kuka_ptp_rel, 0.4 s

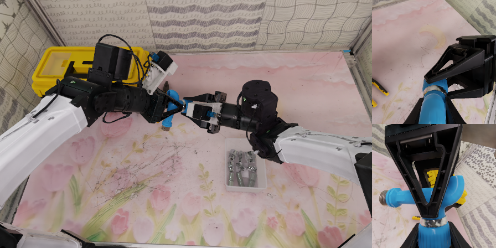R joints 34 102 53 39 -37 -43, 353 46 195, 34 93 -14, 79 -20 58, 37. L joints -21 88 74 -36 32 9, 343 78 216, 30 -71 -64, -73 -60 32, 28. Camera 6 4 703, 50 8 -86, 4 -100 -7

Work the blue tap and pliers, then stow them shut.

R: PTP_REL {A1 -0.04, A2 0.05, A3 0.00, A4 -0.02, A5 0.02, A6 -0.16}
R: GRIP(33.9)
L: PTP_REL {A1 -0.11, A2 0.03, A3 -0.08, A4 0.25, A5 -0.10, A6 0.02}
L: GRIP(0.0)
